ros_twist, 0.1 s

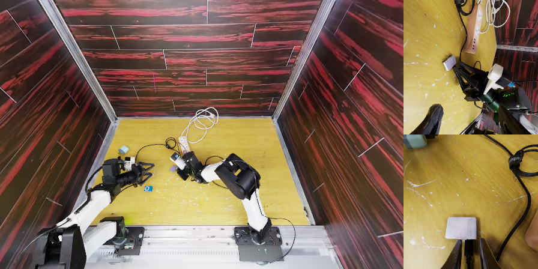R 330 76 24, 43 65 -63, 84 -55 0, 23. L 264 196 127, 57 -69 -45, 28 -35 89, 67. Camera -128 -64 891, 63 1 -78, 0 -100 -1

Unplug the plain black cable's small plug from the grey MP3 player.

right_twist: {linear: {x: -0.001, y: 0.002, z: 0.005}, angular: {x: 0.00, y: 0.00, z: 0.00}}
right_gripper: {position: 0.006}
left_twist: {linear: {x: 0.000, y: 0.000, z: 0.000}, angular: {x: 0.00, y: 0.00, z: 0.00}}
left_gripper: {position: 0.067}
